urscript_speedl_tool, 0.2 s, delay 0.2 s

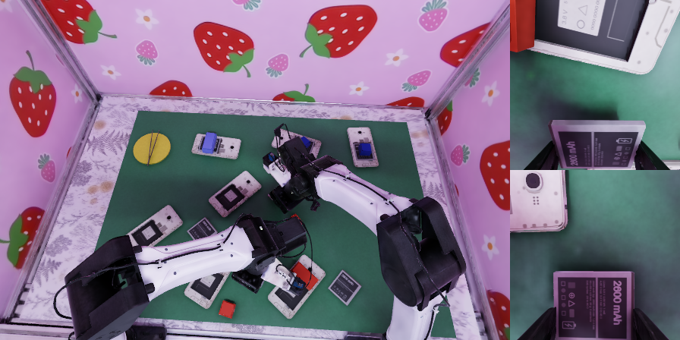R 83 774 344, -20 95 23, 76 0 65, 63. L 1 766 143, 0 100 0, -51 0 -86, 63. Camera 805, 0 88 48, 100 0 0

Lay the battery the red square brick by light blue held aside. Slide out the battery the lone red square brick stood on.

speedl(in_tool([0.001, -0.002, 0.002, 0.00, 0.00, 0.00]), a=5) # right
rq_move(123) # right
speedl(in_tool([-0.008, 0.007, 0.003, -0.03, -0.03, 0.00]), a=5) # left
rq_move(124) # left
